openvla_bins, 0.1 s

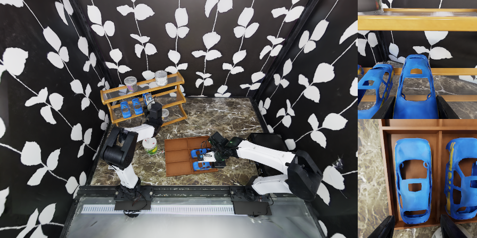R 186 246 834, -25 54 80, -7 -84 55, 57. L -184 -94 913, -38 -61 69, 92 -30 24, 50. Camera 873, 1 -61 -79

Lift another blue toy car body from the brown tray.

128 130 131 129 128 128 158 128 130 131 129 128 128 19
